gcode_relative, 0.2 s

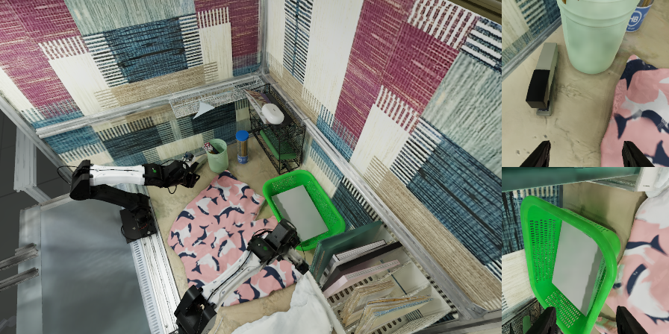R 502 -159 184, 64 12 -76, -75 -12 -65, 52. L 274 345 131, 62 41 -67, 56 -82 2, 61. Camera 199 -425 1152, 27 54 -80, 90 -44 0

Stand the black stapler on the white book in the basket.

T1 G91 G1 X-21.2 Y-17.6 Z5.2 A-2.0 B-2.3 C2.2 S53.0
T2 G91 G1 X-6.6 Y11.7 Z-1.5 A-0.4 B0.9 C4.4 S60.3
